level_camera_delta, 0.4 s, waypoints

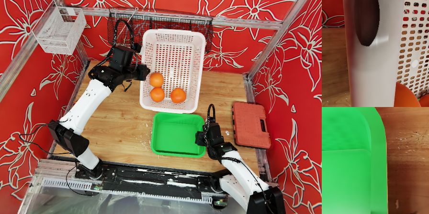R 243 906 365, -9 80 59, 98 17 -8, 60. L -50 627 568, 54 57 62, 84 -36 -41, 9. Camera 971, 2 86 51, 100 -2 0

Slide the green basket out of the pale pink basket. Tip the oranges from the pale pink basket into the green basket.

R505462473500500501501 L513510501505498500491
